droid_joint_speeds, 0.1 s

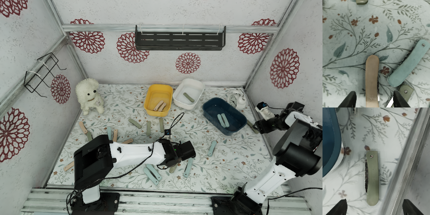R joints -38 110 77 -40 -22 -57, 379 -516 71, 49 8 -87, 37 -92 13, 70. L joints -68 107 71 -43 -28 -70, 209 -14 54, 48 1 -88, 7 -100 3, 45. Camera -102 6 792, 63 3 -77, 3 -100 -1

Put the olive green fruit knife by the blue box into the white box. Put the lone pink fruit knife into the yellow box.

[-0.01, 0.03, 0.02, -0.05, -0.03, -0.02, 0.27, -0.02, -0.02, -0.04, 0.03, -0.02, -0.02, 0.52]
